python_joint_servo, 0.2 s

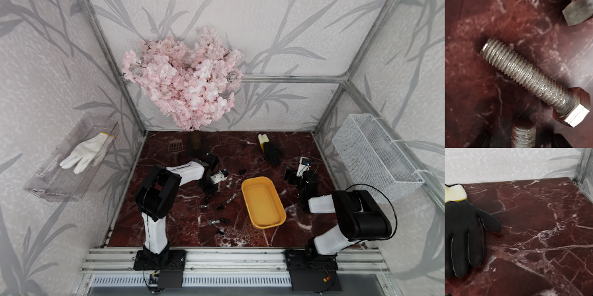R joints 2 91 20 52 11 2, 385 -326 103, 93 -17 -34, -17 -99 2, 92. L joints -28 110 67 -39 5 28, 310 117 18, 8 -14 -99, -85 -53 1, 43. Camera -115 61 880, 63 -1 -77, 0 -100 1
right.servo_j([0.031, 1.589, 0.341, 0.903, 0.189, 0.042])
right.gripper.move(0.092)
left.servo_j([-0.495, 1.916, 1.163, -0.676, 0.082, 0.495])
left.gripper.move(0.043)

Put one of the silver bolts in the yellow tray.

pass
